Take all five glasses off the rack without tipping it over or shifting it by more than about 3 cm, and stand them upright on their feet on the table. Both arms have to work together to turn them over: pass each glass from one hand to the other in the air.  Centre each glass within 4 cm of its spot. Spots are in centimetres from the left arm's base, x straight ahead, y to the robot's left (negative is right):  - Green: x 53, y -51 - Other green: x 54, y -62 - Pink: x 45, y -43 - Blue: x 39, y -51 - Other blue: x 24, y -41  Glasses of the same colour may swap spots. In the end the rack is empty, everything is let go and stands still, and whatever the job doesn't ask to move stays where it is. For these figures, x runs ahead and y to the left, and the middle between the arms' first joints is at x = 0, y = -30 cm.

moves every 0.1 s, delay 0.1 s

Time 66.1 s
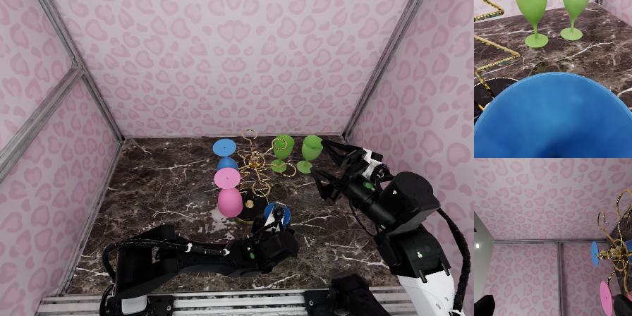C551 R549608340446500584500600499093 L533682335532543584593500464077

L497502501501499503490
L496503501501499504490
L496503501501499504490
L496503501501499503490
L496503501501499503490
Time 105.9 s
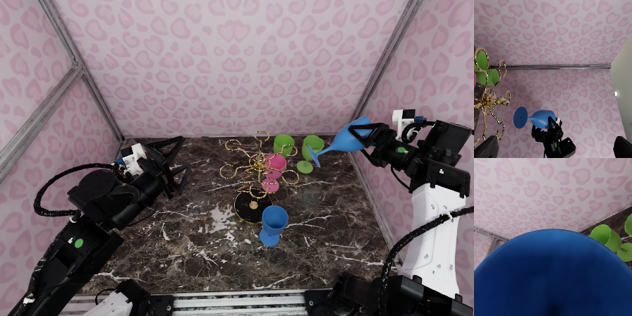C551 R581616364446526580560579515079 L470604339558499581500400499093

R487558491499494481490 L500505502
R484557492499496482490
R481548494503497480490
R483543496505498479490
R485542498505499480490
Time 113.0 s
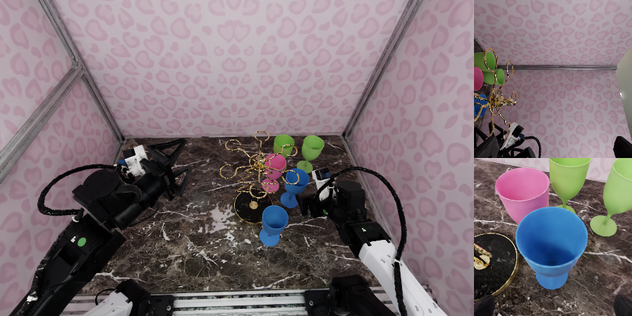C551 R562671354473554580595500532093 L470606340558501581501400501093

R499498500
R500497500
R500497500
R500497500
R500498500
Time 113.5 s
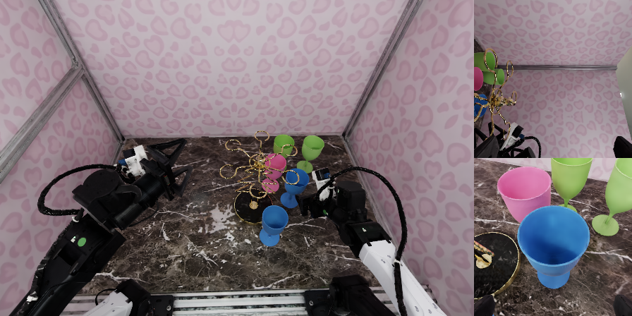C551 R562671354472554580594500533093 L470606340558501581501400501093

hold
hold
hold
hold
hold
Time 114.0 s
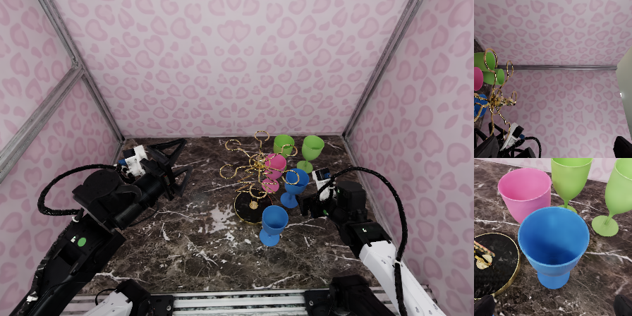C551 R562671354472554580594500533093 L470606340558501581501400501093

hold
hold
hold
hold
hold
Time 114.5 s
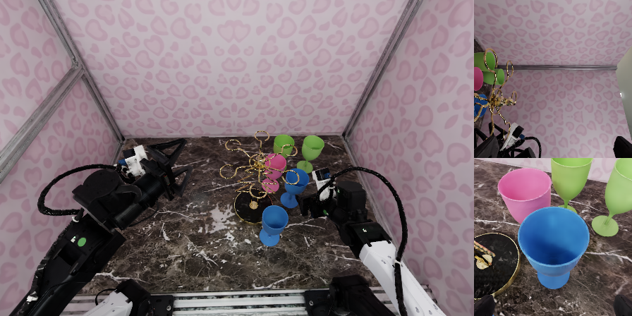C551 R562671354472553580594500533093 L470606340558501581501400501093

hold
hold
hold
hold
hold
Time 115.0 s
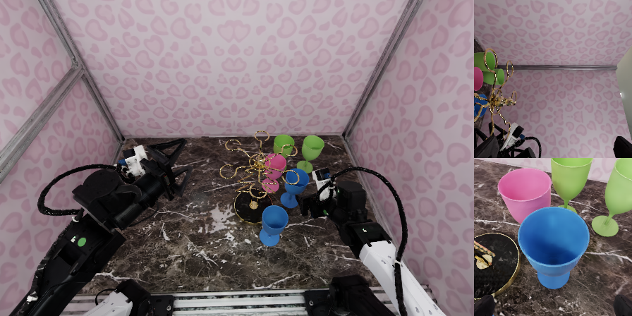C551 R562671354472553580594500533093 L470606340558501581501400501093

done
